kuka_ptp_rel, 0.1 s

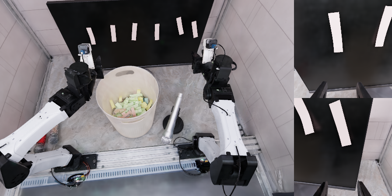R joints -8 51 48 -5 -13 0, 340 -313 337, 99 9 -14, 9 -100 -2, 41. L joints -38 66 60 -4 -35 -2, 345 140 357, 99 -8 -14, -9 -99 -6, 41. Camera -181 -44 881, 51 -3 -86, -10 -99 -2

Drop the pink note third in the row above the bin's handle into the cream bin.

R: PTP_REL {A1 -0.13, A2 0.04, A3 0.82, A4 -0.57, A5 -0.20, A6 0.02}
R: GRIP(40.4)
L: PTP_REL {A1 -1.34, A2 1.19, A3 0.98, A4 0.09, A5 -1.29, A6 -0.36}
L: GRIP(40.3)
